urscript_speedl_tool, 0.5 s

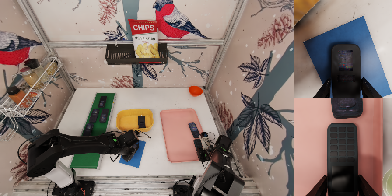R 316 830 320, -4 90 43, 100 0 9, 45. L -109 814 326, 19 95 27, 81 0 -58, 46. Camera 847, -1 74 68, 100 1 0

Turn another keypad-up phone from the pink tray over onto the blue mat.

speedl(in_tool([0.034, 0.004, -0.060, -0.08, 0.11, -0.05]), a=5) # right
rq_move(155) # right
speedl(in_tool([0.008, -0.049, -0.076, 0.00, 0.01, 0.00]), a=5) # left
rq_move(153) # left
